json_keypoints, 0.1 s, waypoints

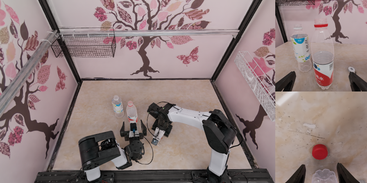R 242 -62 44, 1 1 -100, 51 86 1, 57. L 258 106 138, 99 11 0, 11 -99 -1, 93. Camera -137 74 874, 65 0 -76, -1 -100 -1
{"right": {"points": [241.0, -63.1, 163.5, 222.6, -95.6, 43.2, 261.9, -29.4, 43.9]}, "left": {"points": [138.7, 91.9, 138.4, 264.3, 49.6, 137.6, 251.4, 161.6, 138.5]}}

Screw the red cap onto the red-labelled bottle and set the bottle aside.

{"right": {"points": [238.2, -63.3, 163.5, 218.3, -98.2, 44.2, 257.1, -32.6, 42.9]}, "left": {"points": [138.6, 92.0, 139.8, 264.1, 49.5, 136.9, 251.5, 161.5, 138.9]}}
